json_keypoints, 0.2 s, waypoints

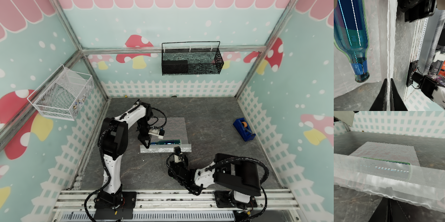R 235 -8 31, 91 20 -37, 22 -97 2, 0. L 258 159 82, -56 -14 -82, -82 -1 57, 4. Camera -58 45 796, 63 0 -77, -1 -100 0
{"right": {"points": [126.7, -32.0, 76.2, 233.2, 1.6, 31.1, 237.7, -17.9, 31.6]}, "left": {"points": [325.0, 176.4, 179.8, 248.2, 159.4, 88.3, 267.7, 159.6, 75.0]}}

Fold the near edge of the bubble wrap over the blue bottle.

{"right": {"points": [126.7, -32.0, 76.1, 233.2, 1.6, 31.0, 237.7, -17.9, 31.4]}, "left": {"points": [325.4, 176.9, 178.4, 250.4, 161.2, 85.5, 267.0, 161.4, 74.3]}}
